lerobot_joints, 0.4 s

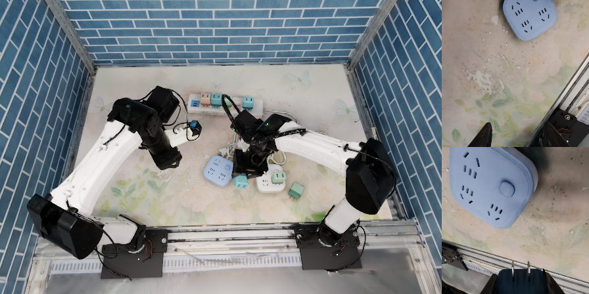R joints 46 96 71 -59 -21 46, 181 -33 100, -20 33 -92, -3 -94 -33, 40. L joints -28 78 79 -84 8 32, 199 173 204, 4 -17 -98, -88 -48 5, 47. Camera -131 50 901, 46 -3 -89, -3 -100 1
{"right_j1.pos": 45.7, "right_j2.pos": 96.0, "right_j3.pos": 71.0, "right_j4.pos": -58.5, "right_j5.pos": -21.2, "right_j6.pos": 46.1, "right_grip.pos": 43, "left_j1.pos": -27.8, "left_j2.pos": 77.8, "left_j3.pos": 79.3, "left_j4.pos": -84.2, "left_j5.pos": 8.0, "left_j6.pos": 32.3, "left_grip.pos": 51}

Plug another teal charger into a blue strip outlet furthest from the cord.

{"right_j1.pos": 45.2, "right_j2.pos": 105.9, "right_j3.pos": 85.2, "right_j4.pos": -63.5, "right_j5.pos": -32.0, "right_j6.pos": 53.3, "right_grip.pos": 0, "left_j1.pos": -32.4, "left_j2.pos": 69.4, "left_j3.pos": 71.8, "left_j4.pos": -76.8, "left_j5.pos": -0.3, "left_j6.pos": 49.6, "left_grip.pos": 50}
